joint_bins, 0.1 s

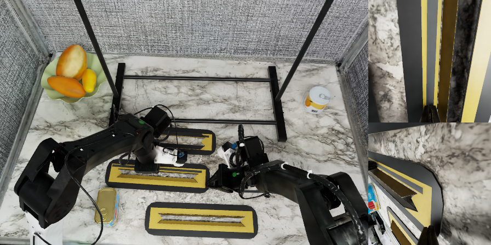R joints 18 95 36 -8 -42 30, 248 -108 18, 6 71 -70, -3 -70 -71, 0. L joints -35 117 80 -50 7 57, 302 67 18, -2 -12 -99, -100 5 1, 0. Camera -42 -30 893, 50 0 -87, 1 -100 0

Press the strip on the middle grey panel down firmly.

128 130 127 131 128 128 0 128 129 127 128 128 128 0
